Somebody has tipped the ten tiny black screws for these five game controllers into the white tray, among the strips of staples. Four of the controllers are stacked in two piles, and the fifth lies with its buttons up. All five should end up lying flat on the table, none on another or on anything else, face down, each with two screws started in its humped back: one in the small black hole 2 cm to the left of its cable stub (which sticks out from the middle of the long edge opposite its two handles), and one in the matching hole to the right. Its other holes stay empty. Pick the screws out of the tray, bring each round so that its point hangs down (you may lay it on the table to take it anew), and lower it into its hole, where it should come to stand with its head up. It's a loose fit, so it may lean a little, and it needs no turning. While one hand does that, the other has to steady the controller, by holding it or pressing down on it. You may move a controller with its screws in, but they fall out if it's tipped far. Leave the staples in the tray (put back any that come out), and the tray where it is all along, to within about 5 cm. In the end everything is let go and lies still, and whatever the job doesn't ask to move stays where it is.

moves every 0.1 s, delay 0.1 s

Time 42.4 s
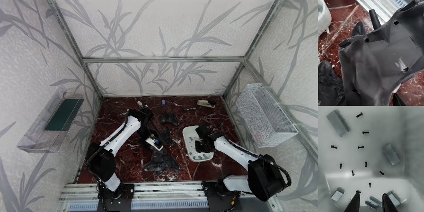C552 R569720328500599515600501496028 L492687318542585466434503425053

R496509507504499502500
R497509506503499501500
R497509506503499501500
R497507506503499501500
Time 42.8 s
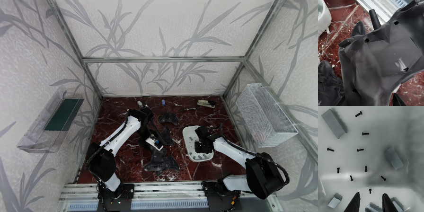C552 R569724329500599516600501496028 L492687318542585466434503425053

R497504505503499501500
R497501505503499501500
R497501505503499501500
R497501504
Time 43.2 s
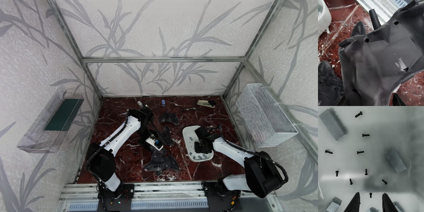C552 R569725329499599517600501496028 L492687318542585466434503425053

R498501504
R498500503
R499500502
hold
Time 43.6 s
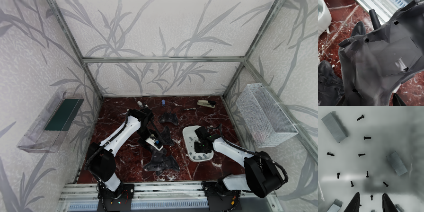C552 R569725330499598518600502496028 L492687318542585466434503425053

hold
hold
hold
R500501499499500500491
R500503498498499499491
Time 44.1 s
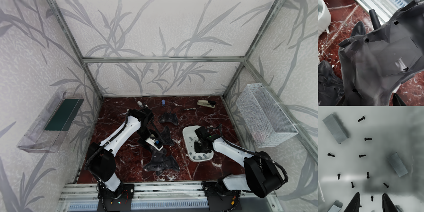C552 R568725330498598519600502496026 L492687318542585466434503425053

R499505498497498499489
R499506497497498499494
R499504498
hold
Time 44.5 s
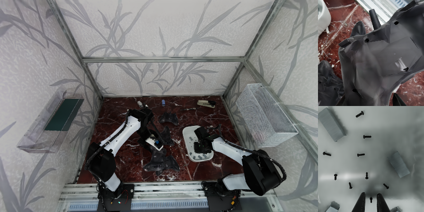C552 R569727329499599516600501497014 L492687318541585466434503425053

hold
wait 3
R499502499498500500500
R499503499
R499504500497500499500
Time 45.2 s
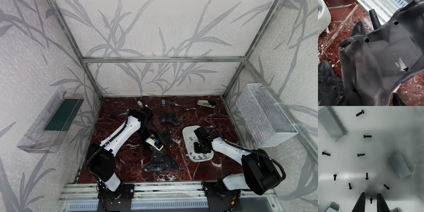C552 R569727329500599516600501498014 L492688318541585467434503425053

R498503501
R498504501497500499500
R499505501
R499505501
